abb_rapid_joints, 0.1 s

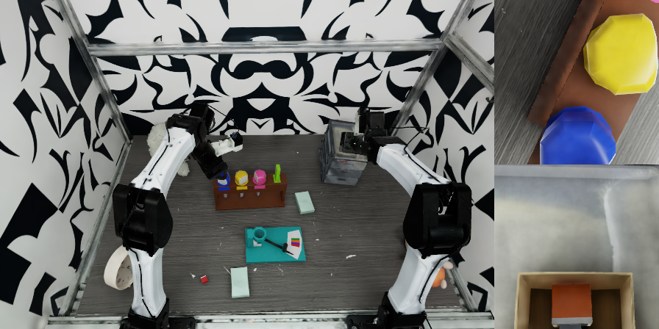R joints 3 111 90 -23 7 7, 541 -306 181, 72 -10 -69, -13 -99 0, 69. L joints -14 117 115 -71 15 46, 422 150 186, 16 -31 -94, -89 -47 0, 59. Camera -124 68 889, 63 -1 -78, -1 -100 0
T_ROB_R: MoveAbsJ [2.6,111.0,89.7,-23.4,7.0,7.4], vmax, fine, tool0;
T_ROB_R: g_MoveTo 68.9;
T_ROB_L: MoveAbsJ [-13.8,117.0,114.6,-71.3,15.3,45.6], vmax, fine, tool0;
T_ROB_L: g_MoveTo 59.0;

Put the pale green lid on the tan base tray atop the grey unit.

T_ROB_R: MoveAbsJ [3.7,101.6,84.5,-25.1,7.2,7.5], vmax, fine, tool0;
T_ROB_R: g_MoveTo 70.5;
T_ROB_L: g_MoveTo 59.9;
